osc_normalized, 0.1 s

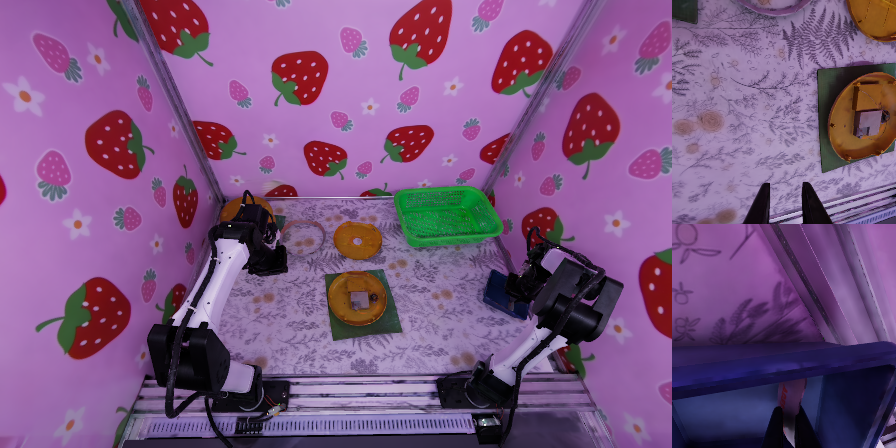R 258 -511 26, -3 -6 -100, -55 -84 6, 7. L 286 231 186, 19 -28 -94, 0 -96 29, 21. Camera -118 77 874, 64 -1 -77, -1 -100 0

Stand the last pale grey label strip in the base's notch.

[-0.006, -0.005, 0.004, 0.006, 0.014, -0.008, 1.00, 0.000, 0.000, 0.000, 0.000, 0.000, 0.000, 0.56]
